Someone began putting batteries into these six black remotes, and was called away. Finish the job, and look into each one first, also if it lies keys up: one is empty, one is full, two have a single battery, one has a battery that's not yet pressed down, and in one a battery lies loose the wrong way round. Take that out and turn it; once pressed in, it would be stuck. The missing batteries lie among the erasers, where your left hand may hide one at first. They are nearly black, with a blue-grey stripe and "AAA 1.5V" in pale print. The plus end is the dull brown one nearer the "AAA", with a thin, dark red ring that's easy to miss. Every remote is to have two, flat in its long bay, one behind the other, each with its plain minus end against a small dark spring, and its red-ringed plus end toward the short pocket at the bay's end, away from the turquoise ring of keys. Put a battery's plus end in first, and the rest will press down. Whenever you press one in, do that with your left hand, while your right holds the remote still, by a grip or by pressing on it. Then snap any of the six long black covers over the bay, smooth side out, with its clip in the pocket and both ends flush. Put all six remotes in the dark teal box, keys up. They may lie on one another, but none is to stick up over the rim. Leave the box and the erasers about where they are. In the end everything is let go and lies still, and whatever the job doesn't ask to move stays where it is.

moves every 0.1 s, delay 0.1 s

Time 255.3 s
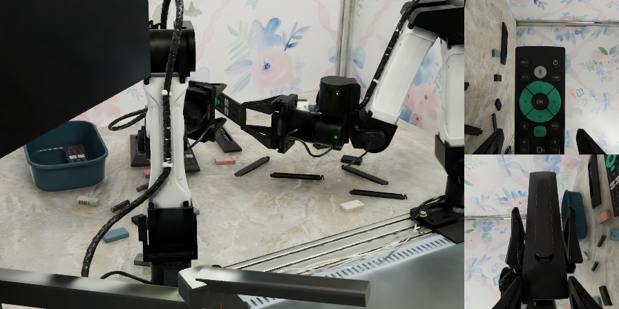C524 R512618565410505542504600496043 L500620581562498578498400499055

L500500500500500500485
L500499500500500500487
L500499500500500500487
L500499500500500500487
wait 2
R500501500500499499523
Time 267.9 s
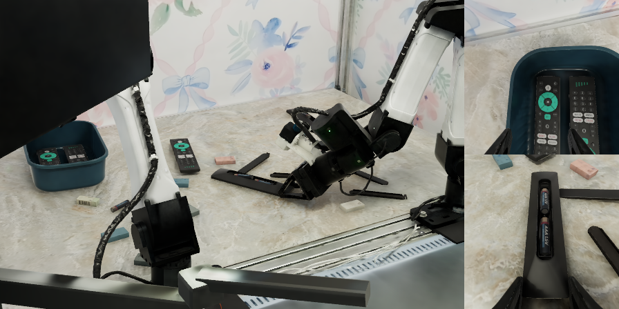C524 R531656562434560545553495585043 L404637588469582548592513537050

R497499491497497501490
R498499492497497501490
R498499491497497501490
R498499491497497501490
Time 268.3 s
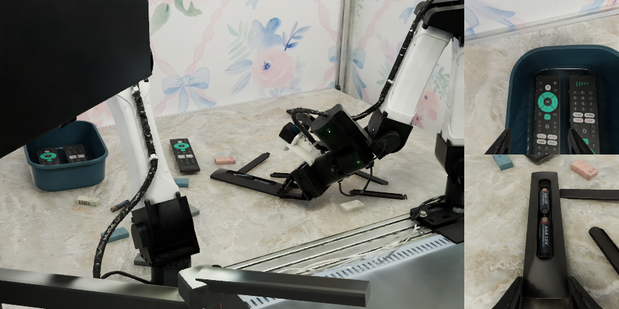C524 R531656562433559545553495585043 L404637587469582548592513537050

R498499492497497501490
R499499493498497501490
R499499494498498501490
R499499495
R500499497
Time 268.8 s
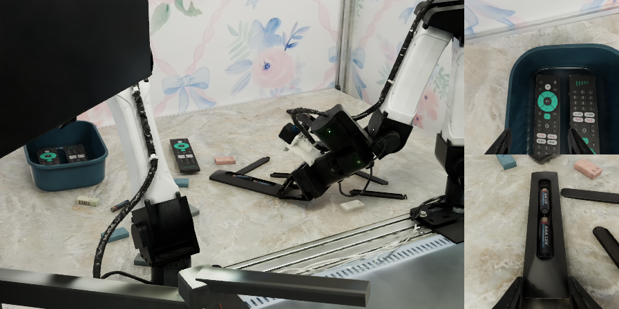C524 R531656561432560543552497586043 L404637587469583547592513537050

hold
hold
hold
hold
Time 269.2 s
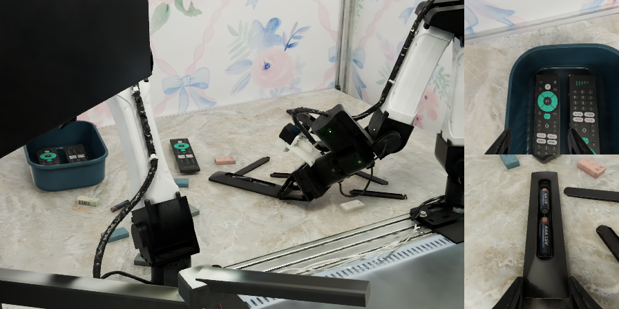C524 R531656560432560542551497586043 L404637587469583547592513537050

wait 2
R500500501500500499490 L514501498499498498500
R501502500499500499490 L529503495497495496500
R501502500 L527503494497495496500
R500502500 L537501492496494496500
R501502501 L538494490497492496500
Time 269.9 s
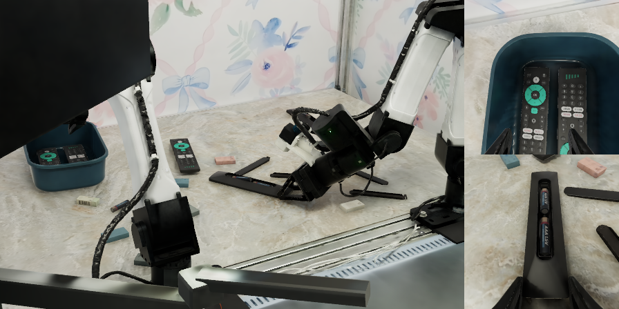C524 R531656560432560542551497586043 L410641587472586544592510539050

R501502501 L542491486497489496500
R501502501 L545490486497489495492
R501502501 L546492485497488495492
L545494484496488494500
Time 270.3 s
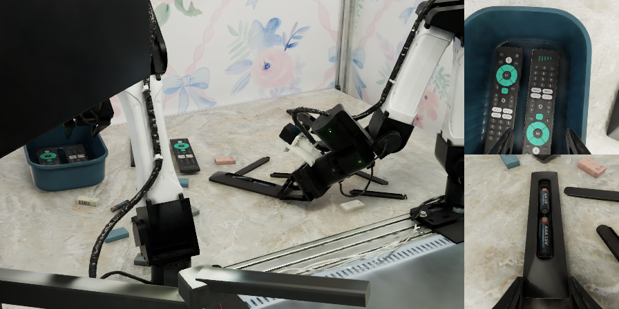C524 R531656560432560542551498586043 L424642586475589539589506545045

L544497482495487494489
L544497482495487494489
L544497480495487494494
L544497480495487495488
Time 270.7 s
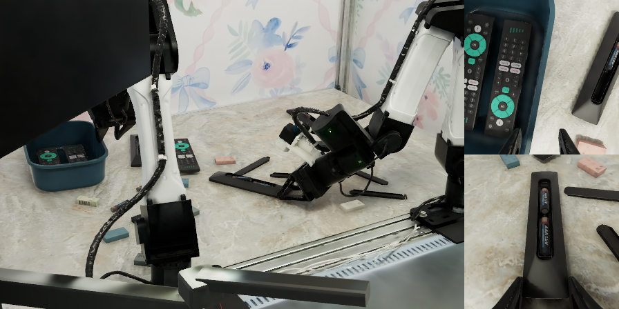C524 R531656560432560542551498586043 L441643584480593531585501553032

L543496480495487495488
L543496480495487495494
L543497479495487495489
L542497479495487495489
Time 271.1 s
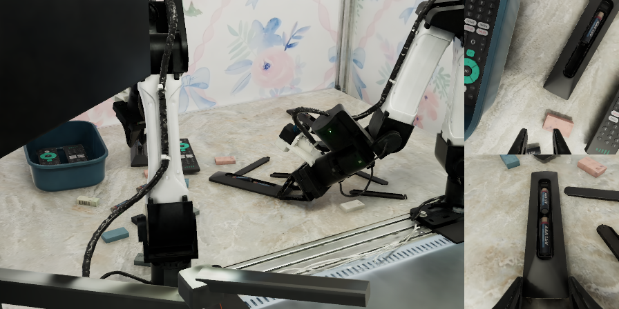C524 R531656560432560542551498586043 L455645583483595526580498560019

L542496479494487495494
L542497479494487494490
L542496481494487494490
L542496483495487494500
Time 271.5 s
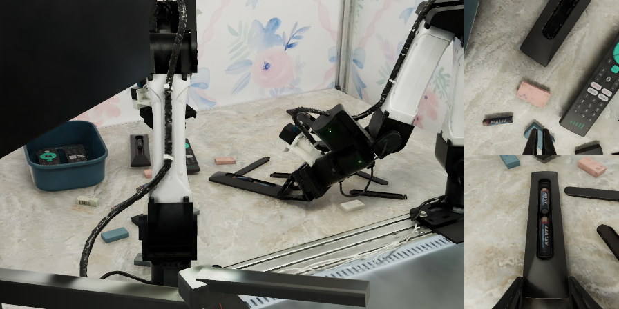C524 R531656560432560542551498586043 L470646579487597519573496568001

L543498485495487494500
L544503483494488493500
L545506483493488493500
L530507484493491495500
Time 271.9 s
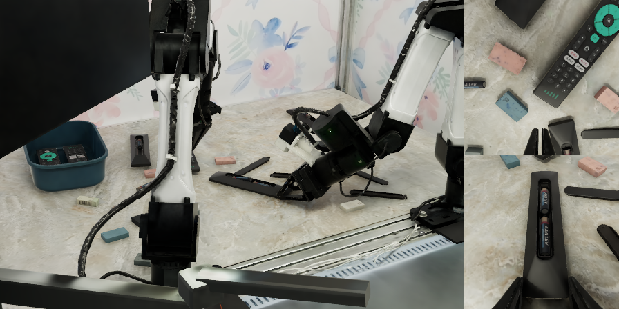C524 R531656560432560542551498586043 L486645578493598516565492576000

L530508485492491495500
L532507484492490495500
L538508484492490494500
L531507484493493496500
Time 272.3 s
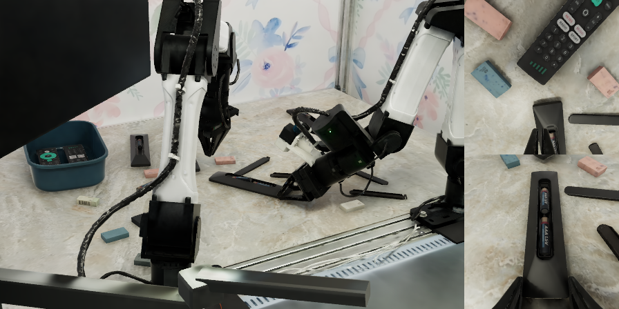C524 R531656560432560542551498586043 L495646577498599513558491581000

L527507484493493496500
L522507485493493497500
L521507486494493497500
L521507486494495498500
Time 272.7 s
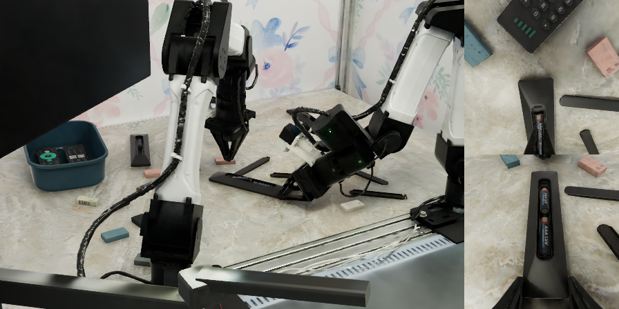C524 R531656560432560542551498586043 L504648575502600509553491585000

L518506486494496498500
L511504488495497499500
L507505489495497500500
L506505489496498500500
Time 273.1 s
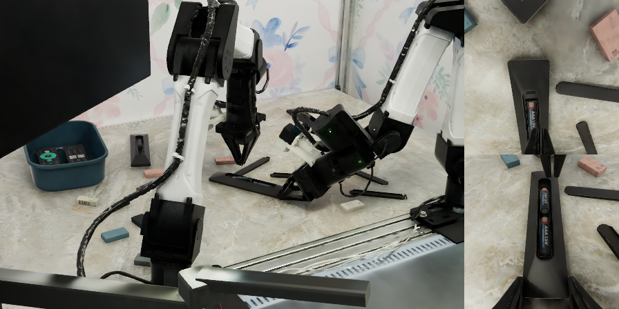C524 R531656560432560542551498586043 L510649574505600508549491587000

L507506489496499501500
L509507489496500501500
L509509489496500501500
L506508489496500501500
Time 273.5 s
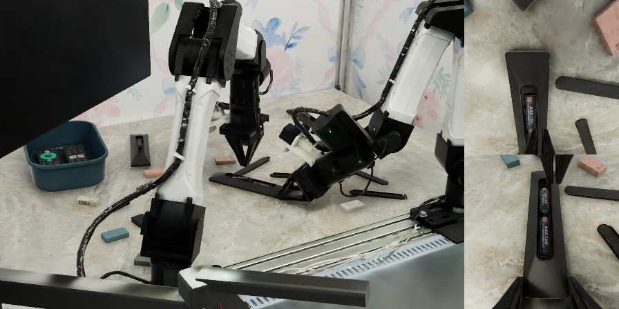C524 R531656560432560542551498586043 L512650573506600507547491588000

L503506490496500501500
L500505491496500501500
L499505491496500502500
L499505491497501502500
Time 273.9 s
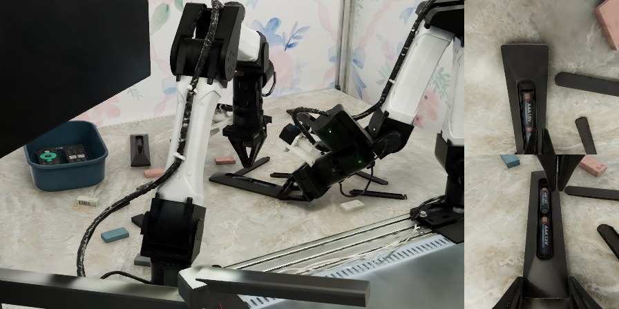C524 R531656560432561542551498586043 L514651573507600506547491588000

L499504491497501502500
L499503491497501502500
L498503492497501502500
L498503493497500502500
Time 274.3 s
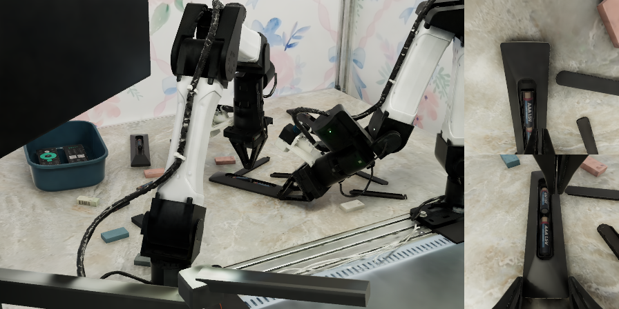C524 R531656560432561542551498586043 L514651572507600505547492588000

L497502494
L498502496
L498501498
hold
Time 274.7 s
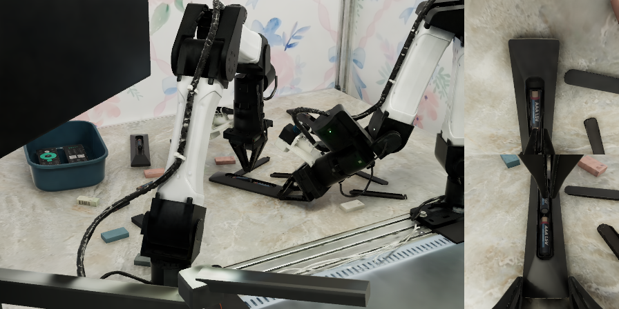C524 R531656560432561542551498586043 L514652571506600503547494588000

hold
hold
hold
hold
